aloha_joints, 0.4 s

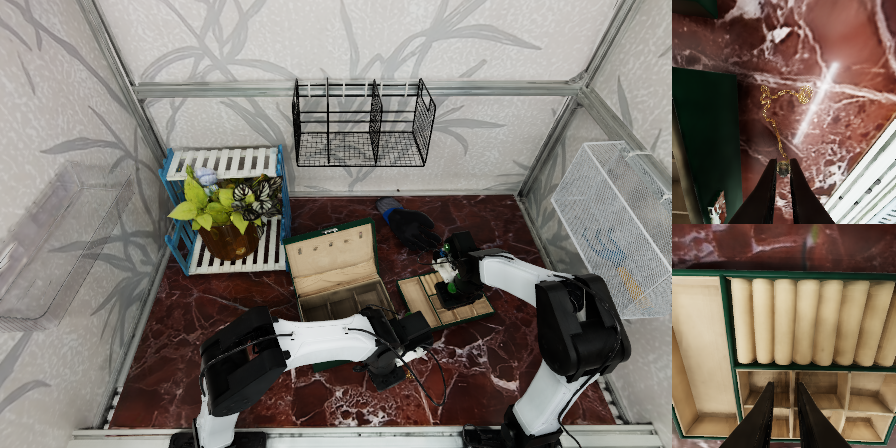R joints 12 102 60 -39 -1 -5, 331 -237 22, 16 5 -99, 28 -96 0, 24. L joints -67 110 75 -47 0 0, 148 -47 41, 6 -13 -99, -93 -38 0, 14. Camera -123 56 885, 64 0 -77, -1 -100 -1
[-1.176, 1.917, 1.315, -0.823, -0.001, 0.004, 0.15, 0.203, 1.780, 1.044, -0.673, -0.014, -0.089, 0.26]

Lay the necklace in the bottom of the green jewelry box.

[-1.180, 1.886, 1.335, -0.831, -0.002, 0.001, 0.00, 0.203, 1.780, 1.044, -0.673, -0.014, -0.089, 0.27]
